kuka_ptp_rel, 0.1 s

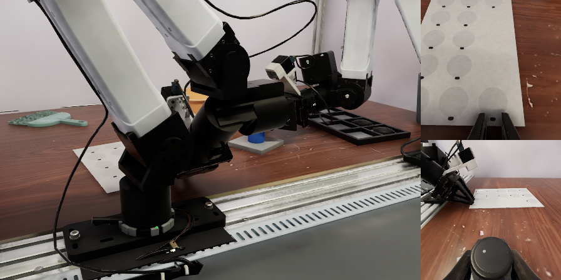R joints 31 118 27 74 -62 -13, 220 3 56, -7 98 -17, 100 7 -2, 39. L joints -83 62 14 -40 -48 -89, 133 210 16, 74 8 -67, 12 -99 1, 17. Camera -429 419 266, 86 -41 -32, -43 -90 0

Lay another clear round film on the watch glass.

R: GRIP(33.8)
L: PTP_REL {A1 -0.30, A2 -0.41, A3 0.00, A4 -0.28, A5 0.05, A6 -0.70}
L: GRIP(12.5)
